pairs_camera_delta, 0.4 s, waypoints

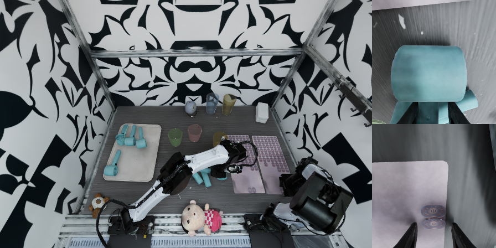R 490 335 845, -1 63 78, -2 78 -63, 41. L 146 250 874, -14 55 82, -7 82 -57, 36. Camera 887, 0 -62 -78

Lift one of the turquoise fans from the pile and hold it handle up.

R: position x=+0 y=+0 z=+1 rotation rx=+0.0 ry=-0.1 rz=+0.1 grip=+1 | L: position x=-4 y=-1 z=+6 rotation rx=-0.2 ry=-0.2 rz=-1.0 grip=-26
